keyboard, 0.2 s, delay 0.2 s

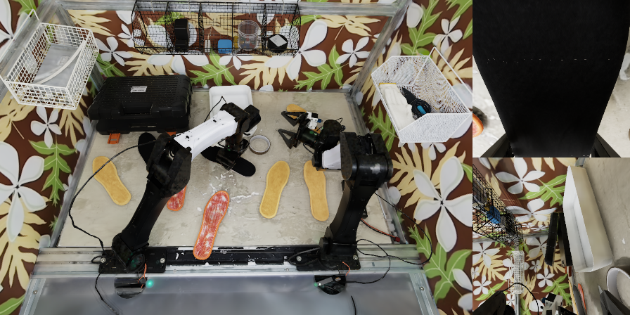R 192 752 610, -77 7 64, 0 99 -11, 84. L 6 817 482, -2 100 -3, 53 4 85, 67. Camera 871, 2 85 52, 100 -2 0

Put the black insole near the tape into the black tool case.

L> x3
